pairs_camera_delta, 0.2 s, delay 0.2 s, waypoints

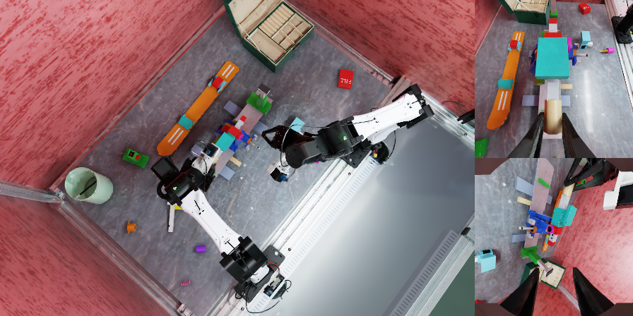R 100 -61 1078, -67 -23 71, -66 -25 -71, 47. L -87 18 1161, 40 -40 83, 81 57 -12, 23. Camera 1323, 0 -20 -98

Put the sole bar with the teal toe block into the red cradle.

R: position x=+0 y=+0 z=+0 rotation rx=-0.7 ry=+0.4 rz=+0.2 grip=+1 | L: position x=+10 y=-15 z=+3 rotation rx=+1.2 ry=+0.3 rz=+0.4 grip=-23
